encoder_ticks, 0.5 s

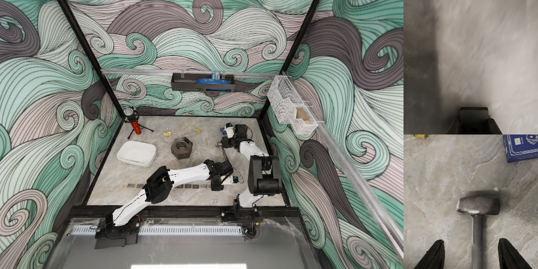R joints -7 89 52 -13 -16 -7, 400 -303 122, 65 20 -73, 16 -98 -13, 45. L joints -73 146 124 -53 7 24, 151 -225 15, -3 -28 -96, -99 12 0, 23. Camera -146 -61 882, 62 -10 -77, -12 -99 3
1970,3057,2640,1901,1868,1972,45,1222,3709,3463,1439,2124,2317,23

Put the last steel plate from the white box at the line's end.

1970,3057,2640,1901,1868,1972,45,1223,3704,3459,1448,2126,2316,11
